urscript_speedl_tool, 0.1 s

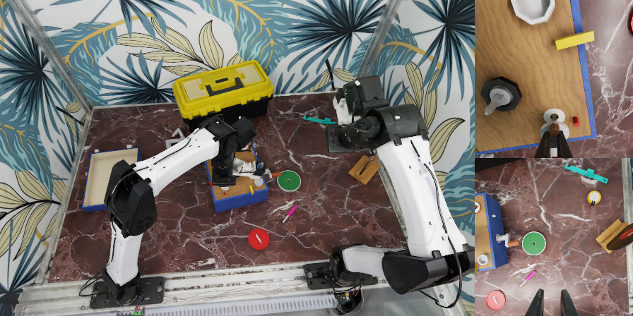R 244 579 426, -4 87 48, 100 1 7, 18. L -48 754 407, 0 100 2, 2 2 -100, 9. Camera 882, -1 84 55, 100 1 0

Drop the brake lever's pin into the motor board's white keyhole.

speedl(in_tool([0.000, 0.000, 0.000, 0.00, 0.00, 0.00]), a=5) # right
rq_move(209) # right
speedl(in_tool([0.000, 0.003, 0.008, 0.00, 0.00, 0.00]), a=5) # left
rq_move(255) # left
